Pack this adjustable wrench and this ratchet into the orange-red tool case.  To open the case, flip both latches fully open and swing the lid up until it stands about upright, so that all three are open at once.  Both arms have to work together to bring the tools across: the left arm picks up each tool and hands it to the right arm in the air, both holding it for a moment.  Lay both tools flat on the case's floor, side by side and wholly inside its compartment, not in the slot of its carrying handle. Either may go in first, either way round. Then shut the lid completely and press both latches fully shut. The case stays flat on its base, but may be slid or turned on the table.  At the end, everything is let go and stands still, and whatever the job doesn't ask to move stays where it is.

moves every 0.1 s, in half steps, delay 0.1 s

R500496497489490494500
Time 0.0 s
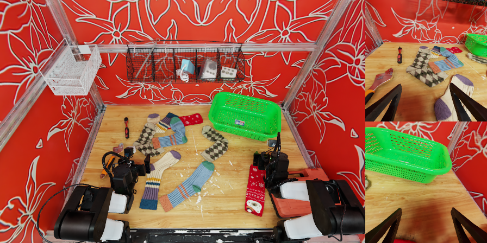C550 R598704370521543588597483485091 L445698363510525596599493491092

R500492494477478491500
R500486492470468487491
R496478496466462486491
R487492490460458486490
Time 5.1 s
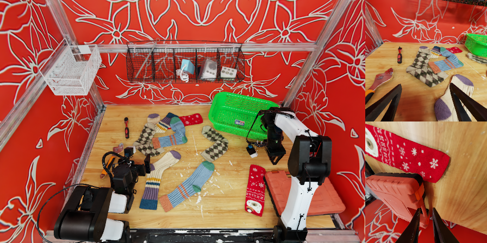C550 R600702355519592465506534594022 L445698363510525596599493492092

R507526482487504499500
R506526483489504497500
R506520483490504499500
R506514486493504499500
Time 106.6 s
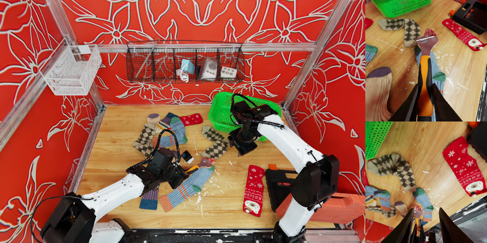C550 R551681357490599506551511414046 L502697339562570535554494416028

R460510486489500503500 L565478531517500497490
R459512484487502501505 L571482531517500497490
R465510487489502503500 L559480531516498499490
R469508489490504501500 L548480534516492496490
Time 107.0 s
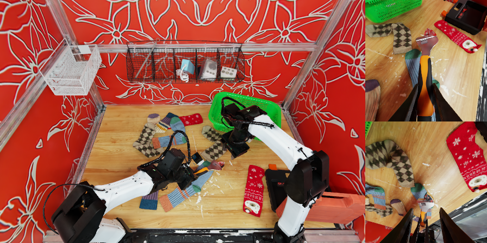C550 R545684355489599500552506415049 L511699337564570531549494413028

R473506490492504503500 L539480537516490496490
R473506490493504501500 L538482535516490496490
R477506491493502501500 L535484535514490497490
R482504493493502501500 L532482535514490497490
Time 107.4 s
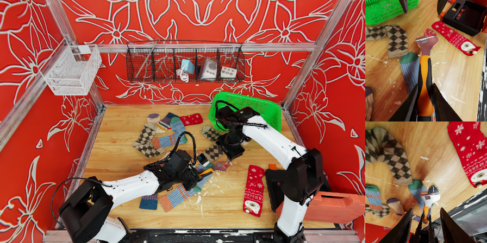C550 R541686352489599496552502415050 L516700337565570531548495412028

R483504494493502501500 L531480537514490497490
R483502494494502503500 L531480537516490496490
R482502493 L530482535517490497490
R486500494496502501500 L527482535517490497490
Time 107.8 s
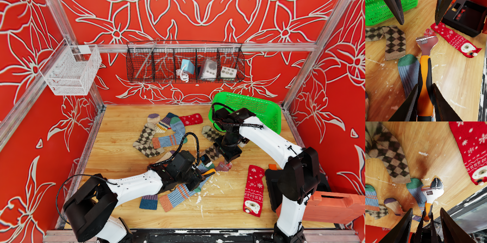C550 R538688351489599493552500414050 L518700337565570531548495412028

R490500499 L521480535514490497490
R493500501 L518476538514490497490
R496498501 L517474537514490497490
R497496503 L515476535514490497490
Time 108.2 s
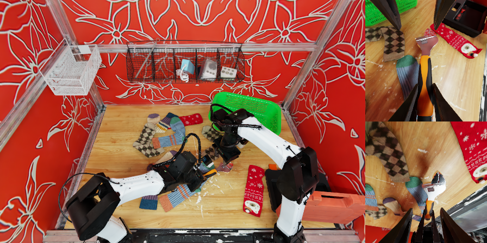C550 R537689350489599492551499414050 L520701337565569532548495412028

R497494503 L514480534514490497490
R497496503 L510484530513492499490
L507488521510494499490
L503492511506496500490
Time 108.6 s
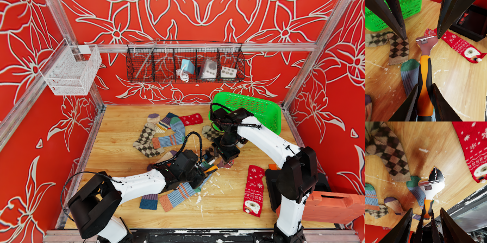C550 R537688351489599492551499414050 L521699340564568537551498414028

L501496504
hold
hold
hold
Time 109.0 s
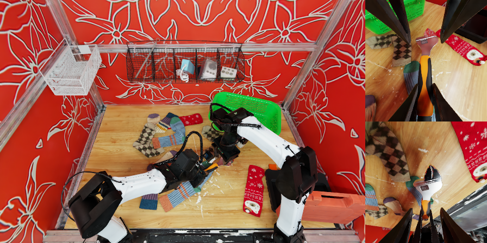C550 R537688351489599492551499414050 L521698341564567539552500415028

R493518496
R486532491500500503500
R480542489
R482542490499500504500
R482534499
R484530501
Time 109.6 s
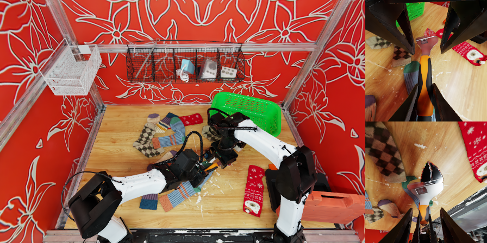C550 R535693349489599490551497414050 L521698341564567539552500415028

R487528499
R489524497
R493524499
R494526500
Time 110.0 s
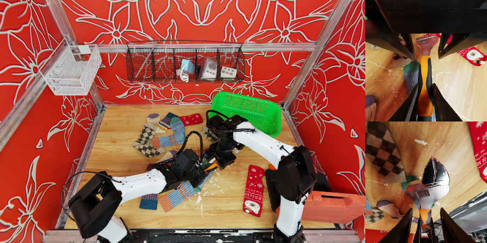C550 R534696348488599490551498414050 L521698341564567539552500415028

R497528500
R497524500
R497518500
R497514500
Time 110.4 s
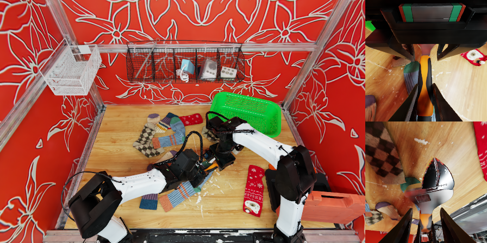C550 R534698349488599491550498414050 L521698341564567539552500415028

R499514499501498501460
R500514497499498501460
R500510497500498500469
R500504497500494500477
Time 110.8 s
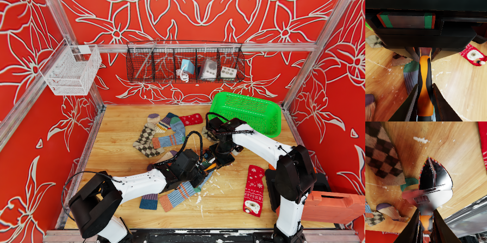C550 R533699349487599491548498412024 L521698341563567539553499415028

R501502496500494500477
R501502496500492500477
R501502496500492500490 L503496500
R503500497500494500490 L503496500
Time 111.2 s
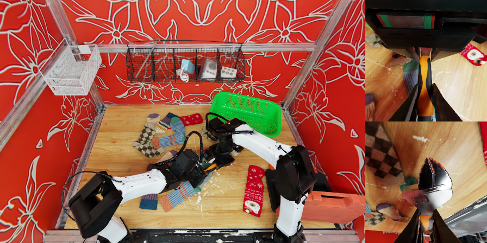C550 R533700349486599491548498412024 L521699341563568539553499415028

R501500499500494500490 L503496500
R503500497500494500490 L503494500
R503500497501494499490 L503496500
R503498497501494499490 L503496500
L503494500
L503494500
R503498497 L503496500
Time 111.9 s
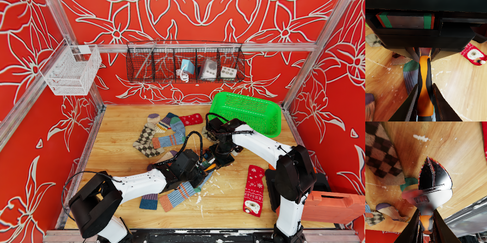C550 R533700349486599491548499413024 L521699341563568539553499415028

R503498497 L503496500
R503498497 L503496500
R503498497 L503496500
R503498497 L503496500
R503498497 L503496500
R503498497 L503496500
R503498497 L503496500
R503498497 L501496501
R503500497 L501496501
L501496501
L503496500
L501496501
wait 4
L501498499501502499523
L501498499501502499523
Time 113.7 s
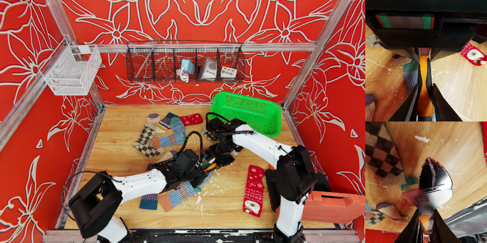C550 R533700349486599491550500413024 L521698341563567539552500415029

L499500501499498499520
R491492514499522507490 L479526499487488507500
R487488527503532511490 L469550494480484514500
R483490525503532511490 L469552491479484515500
